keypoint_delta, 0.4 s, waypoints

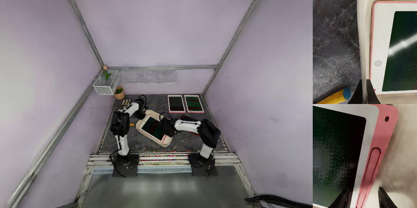R 96 859 319, -14 99 4, 93 15 -33, 44. L -154 821 463, 4 100 -1, 85 -4 -52, 3. Camera 879, 0 78 63, 100 0 0

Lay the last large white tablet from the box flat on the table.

R484502510482492509490503509 L505523492492498479501499475
